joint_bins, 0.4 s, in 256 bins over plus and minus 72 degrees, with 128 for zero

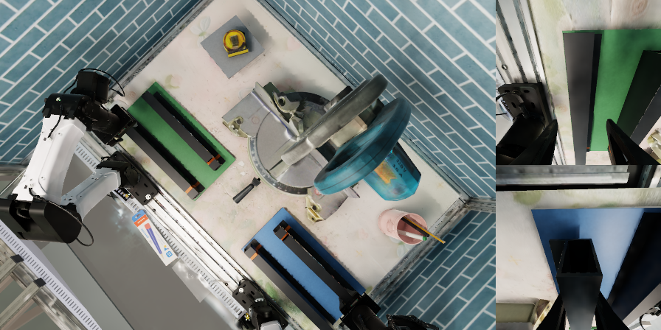R joints -36 96 66 -65 -7 53, 229 -444 83, 0 17 -99, -100 0 0, 30. L joints 41 64 45 -72 3 -50, 119 392 104, 1 -6 -100, 100 0 1, 59. Camera 280 24 909, 3 4 -100, 70 -71 0

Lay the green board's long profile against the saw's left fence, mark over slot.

128 128 128 128 128 128 0 129 128 128 128 128 129 160
